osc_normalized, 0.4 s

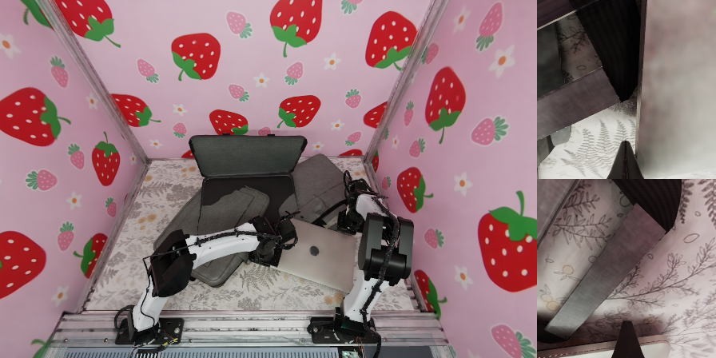R 327 -382 23, 5 -2 -100, -31 -95 0, 0. L 204 -64 39, 2 -1 -100, -31 -95 0, 0. Camera -92 -88 879, 63 1 -78, 0 -100 -2

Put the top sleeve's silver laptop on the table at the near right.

[0.002, -0.005, 0.003, 0.000, 0.000, 0.000, 1.00, 0.001, -0.002, -0.001, 0.000, 0.000, 0.000, 1.00]
